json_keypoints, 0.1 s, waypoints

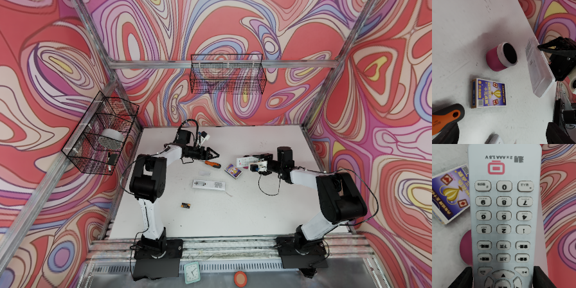R 384 -153 103, 59 63 -51, 66 -2 75, 50. L 407 65 129, 10 -89 -44, -52 -43 74, 76. Camera -141 57 891, 64 -1 -77, -2 -100 -1
{"right": {"points": [313.7, -228.9, 163.2, 361.0, -152.5, 76.3, 407.4, -153.6, 128.8]}, "left": {"points": [394.3, 172.3, 181.4, 382.0, 44.7, 164.5, 431.6, 85.7, 93.0]}}

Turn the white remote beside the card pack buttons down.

{"right": {"points": [312.3, -234.1, 200.5, 385.7, -153.4, 148.5, 399.2, -154.9, 172.6]}, "left": {"points": [398.3, 140.3, 220.1, 384.4, 11.4, 233.3, 419.7, 38.3, 141.9]}}
